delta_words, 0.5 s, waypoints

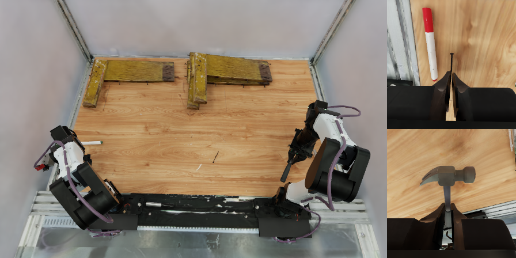R 374 879 346, 0 100 -2, 86 -1 -51, 10. L -423 906 302, -37 93 -4, -6 2 100, 2. Camera 934, -1 88 48, 100 1 0

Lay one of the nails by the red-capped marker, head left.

R right 0 close 10 L left 4 down 10 away 1 cw 1 tipleft 1 close 2
